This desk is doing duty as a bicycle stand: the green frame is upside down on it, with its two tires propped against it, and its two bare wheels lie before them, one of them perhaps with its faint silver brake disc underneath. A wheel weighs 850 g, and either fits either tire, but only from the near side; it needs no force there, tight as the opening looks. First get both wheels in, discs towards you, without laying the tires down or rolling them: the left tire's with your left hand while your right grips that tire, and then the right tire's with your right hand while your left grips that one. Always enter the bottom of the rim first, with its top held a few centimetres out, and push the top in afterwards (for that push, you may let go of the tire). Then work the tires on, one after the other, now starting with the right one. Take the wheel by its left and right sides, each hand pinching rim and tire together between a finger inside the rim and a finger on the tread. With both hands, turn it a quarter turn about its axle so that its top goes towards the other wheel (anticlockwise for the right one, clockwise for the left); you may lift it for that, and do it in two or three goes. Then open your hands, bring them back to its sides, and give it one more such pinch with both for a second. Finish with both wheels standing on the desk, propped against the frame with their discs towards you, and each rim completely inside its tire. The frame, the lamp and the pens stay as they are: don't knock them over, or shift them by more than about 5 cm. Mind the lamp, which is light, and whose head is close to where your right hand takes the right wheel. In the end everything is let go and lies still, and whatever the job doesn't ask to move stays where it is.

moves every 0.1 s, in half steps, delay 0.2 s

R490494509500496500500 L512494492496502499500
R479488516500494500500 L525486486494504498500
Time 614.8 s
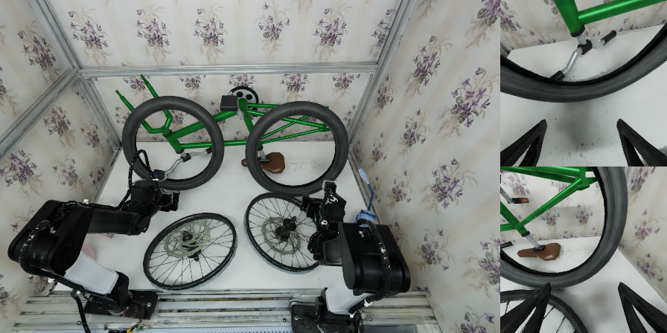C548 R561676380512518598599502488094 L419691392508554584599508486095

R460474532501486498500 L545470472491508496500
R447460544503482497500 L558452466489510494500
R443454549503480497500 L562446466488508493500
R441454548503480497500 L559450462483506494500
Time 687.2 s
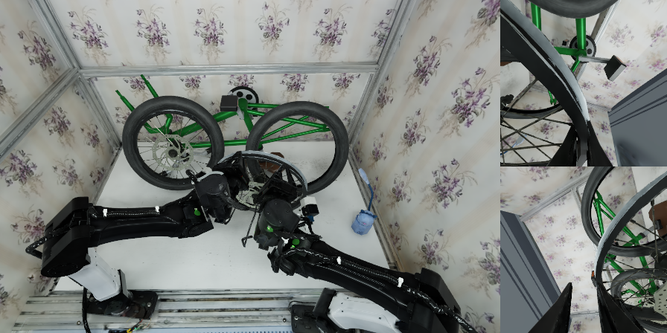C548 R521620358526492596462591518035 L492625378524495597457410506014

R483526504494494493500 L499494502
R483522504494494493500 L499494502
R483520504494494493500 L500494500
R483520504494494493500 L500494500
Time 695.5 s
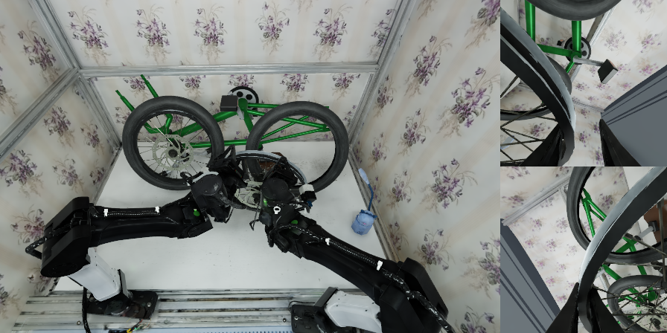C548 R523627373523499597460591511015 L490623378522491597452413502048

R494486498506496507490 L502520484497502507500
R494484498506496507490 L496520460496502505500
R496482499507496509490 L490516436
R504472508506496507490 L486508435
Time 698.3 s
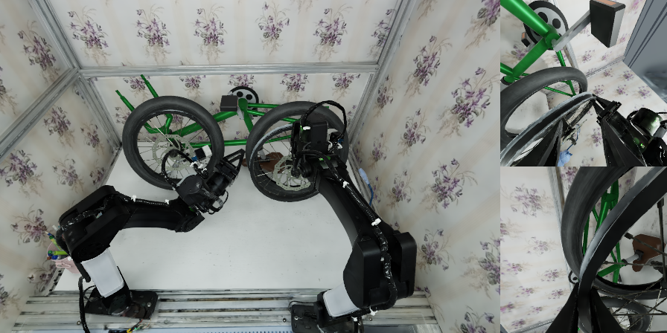C548 R540621406503526597498597474015 L494635387562474574518413455055

R520482499508514496490 L485532563529494549500
R509490499504508500490 L484534565529494549500
R504494500 L485540567526492550500
L485548567523492551500
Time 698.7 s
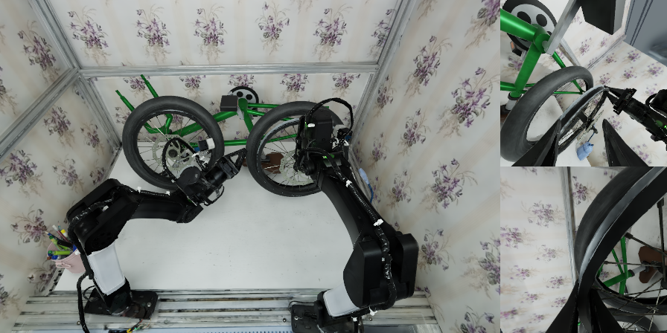C548 R545617406511521597499598479015 L494636393571475566531428438057

L485552569523492553500
L484556571523492553506
L483556573523492553506
L483558573521492553500
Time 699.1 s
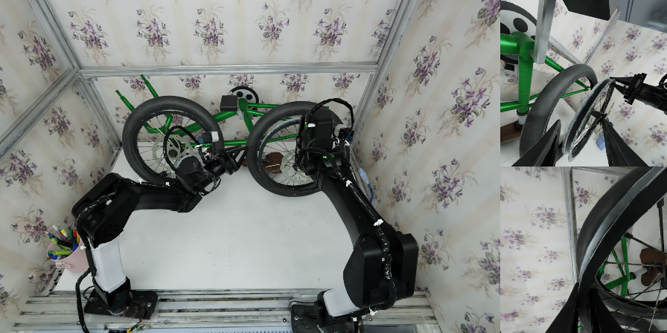C548 R546617407512521597499598479015 L495638399579479557540448425060

L483560573521490553500
L481560574521490553500
L480564576521490553500
L476560564511486540500
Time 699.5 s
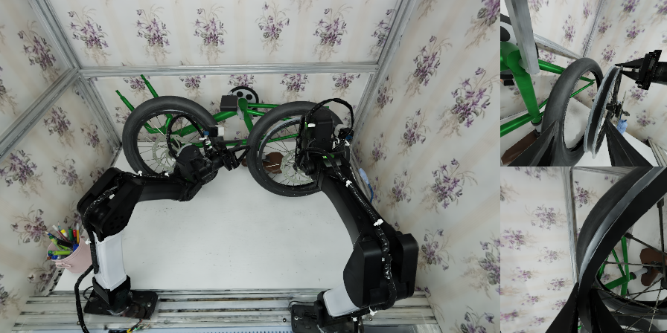C548 R546617407512521597499598479015 L496640405586487550545471415062

L479558561506486534500
L480556559503484531500
L482550564504484529500
L476546559502482524500
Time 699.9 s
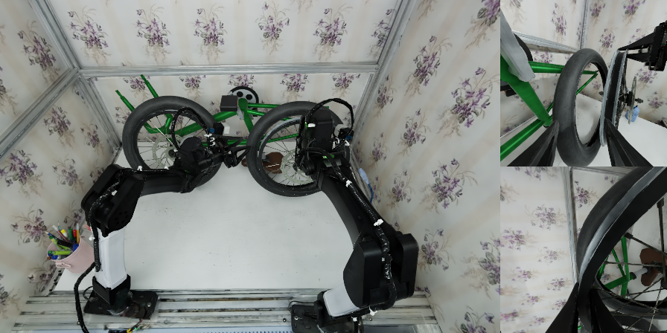C548 R546617407512521597499598479015 L498643408589494545544487411062

L477544555496480518500
L480542552493478514500
L484538554491478512500
L486536555490476509500
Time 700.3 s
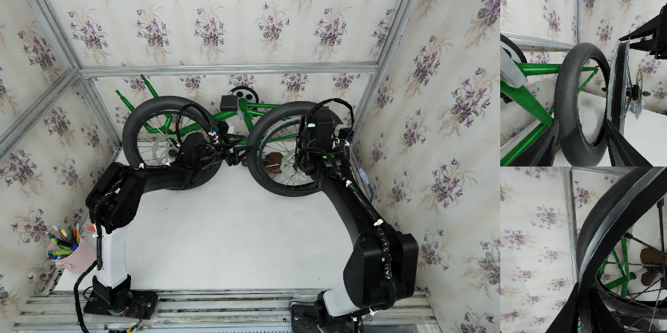C548 R545617407512521597498598479015 L499644411590497543543495410062

L485536552490476509500
L481536546488476508500
L478536543488478508500
L476534542488478508500
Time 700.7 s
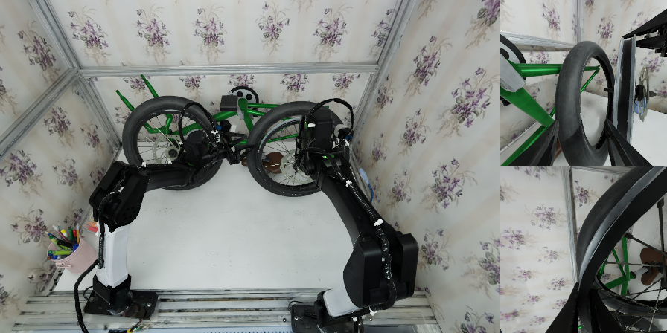C548 R545617407512521597498598479015 L500645413590498543543495410062

L476532542491478507500
L476532542491476507500
L480530537492478505500
L479522533494482504500
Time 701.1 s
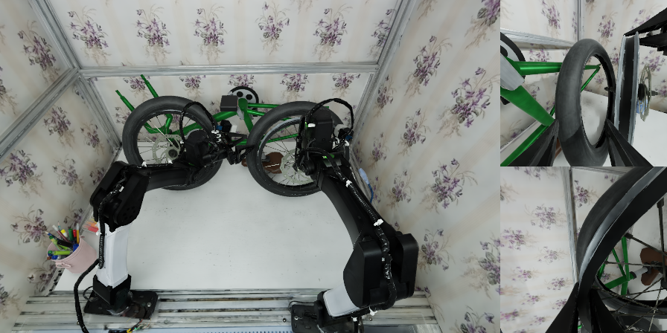C548 R545617407512521597498598479015 L500646413590500544544495410062

L482512525497486503500
L485502518499490502500
L491494512500494500500
L496492505
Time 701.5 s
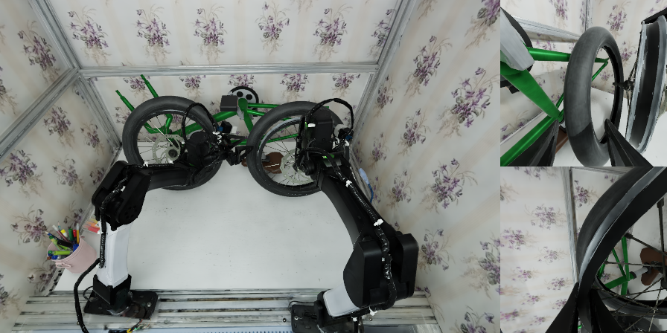C548 R545617407512521597498598479015 L498650417586504550550493414062

L500492500
L501496498
L501496498
L501496498
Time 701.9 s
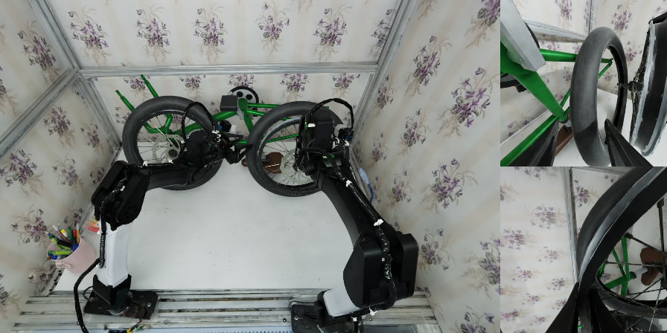C548 R545617407512521597498598479015 L497649418586504551552493415062

L501496496
L501496496
L501496498
L501496498
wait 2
L506498502
L511498506501498498500
L520500514
L530508518500496500500
L532518516
L527524512495496502500
L527524508494498504500
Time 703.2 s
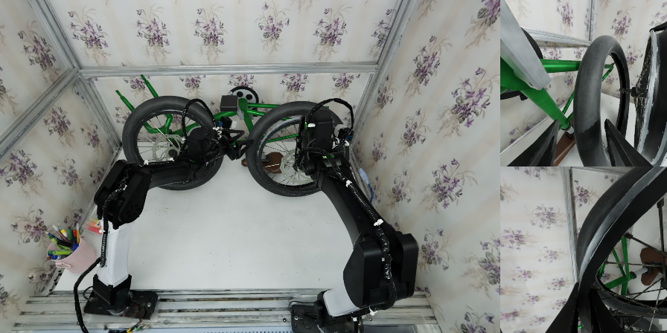C548 R545617407512521597498598479015 L499646421585501553553495415062

L519522505495498502500
L515520501
L511524500495500502500
L511522498495500502500
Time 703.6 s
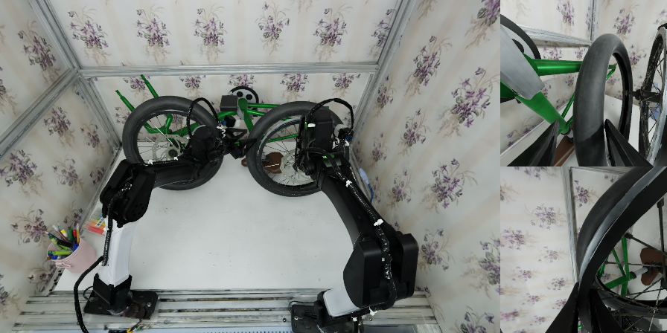C548 R545617407512521597498598479015 L501647422584501554554495416062

L511522498495500502460
L511522498495500502460
L506520502495498502460
L504520500495500502460
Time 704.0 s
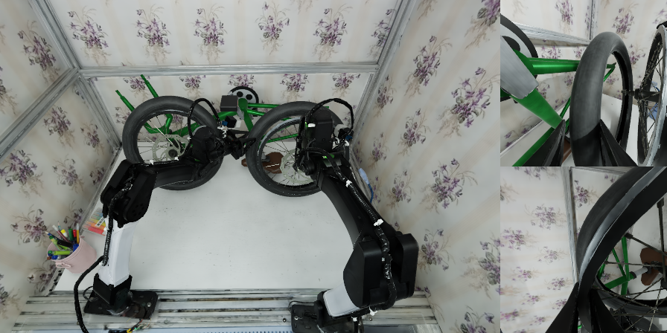C548 R545617407512521597498598479015 L503647422585501553553495415043

L501520503495500502460
L501520503495498502460
R497502503 L501520503
R493504508 L501520503
R492504510 L499520504
R488506515503500499490 L499518504
R487506518 L499520504
R486506520 L499520504
R489506517 L499518504
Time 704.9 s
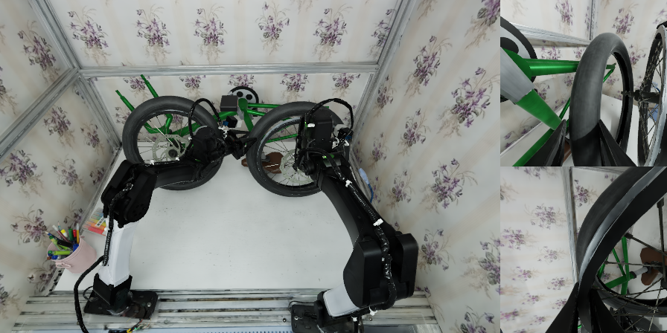C548 R545617407511521597498598480015 L503647422585501553553495415043

R495502513 L499520504
R498498510 L499520502
R499496508 L499520502
R499496508 L499518502
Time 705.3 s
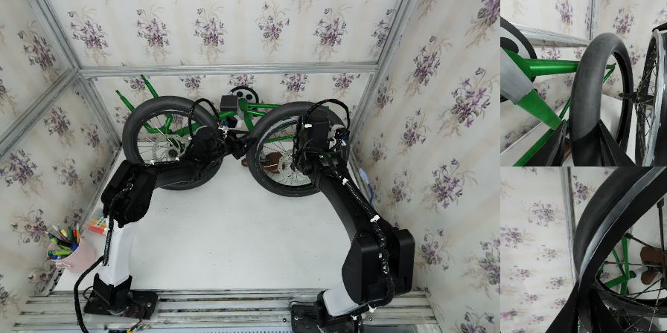C548 R543618408511521597499598479015 L503647422585501553553495415043

R498496506 L499520504
R499496504 L499518504
R500498500 L499518502
L499518504
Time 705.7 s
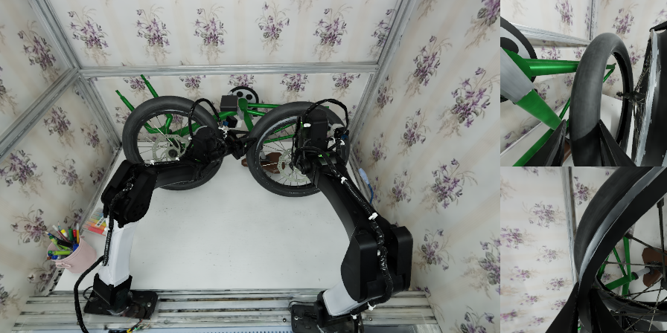C548 R543618409512520597498598480015 L503647422585501553553495415043

L499518502
L499520504
L499520502
L499518502
R502508505 L499520504
R504514512500502500490 L499518504
R506522519 L499520502
R505530526 L499518502
